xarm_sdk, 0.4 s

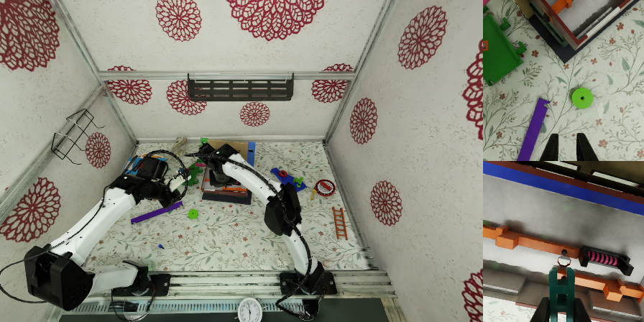R 347 7 163, 28 1 -96, 10 -99 2, 17. L 279 187 179, 37 -29 -88, -74 -67 -9, 15. Camera -130 -64 879, 64 0 -77, -1 -100 0
right.set_servo_cartesian([347.3, 7.2, 163.3, 178.6, -16.3, 6.1])
right.set_gripper_position(156)
left.set_servo_cartesian([278.7, 187.0, 178.6, -174.3, -27.4, -50.3])
left.set_gripper_position(132)

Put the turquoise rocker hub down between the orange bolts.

right.set_servo_cartesian([349.8, 7.9, 158.2, 178.2, -16.6, 6.0])
right.set_gripper_position(0)
left.set_servo_cartesian([278.7, 187.0, 178.7, -174.4, -27.5, -50.3])
left.set_gripper_position(129)
